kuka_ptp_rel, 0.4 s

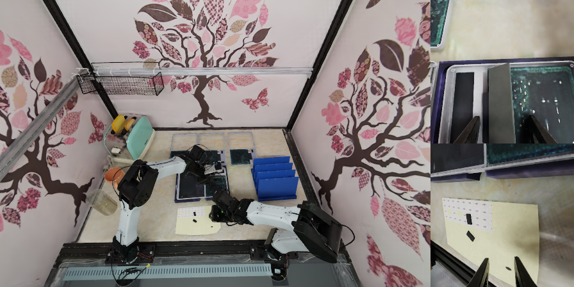R joints 56 75 29 -13 -9 57, 139 -48 42, 15 51 -84, 8 -86 -51, 27. L joints -35 123 82 -23 32 45, 341 -49 36, 0 -64 -77, -100 -1 1, 53. Camera -127 -62 892, 64 0 -77, -2 -100 -1

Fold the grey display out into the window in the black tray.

R: GRIP(27.6)
L: PTP_REL {A1 1.42, A2 1.14, A3 6.45, A4 -5.78, A5 0.49, A6 1.82}
L: GRIP(53.5)
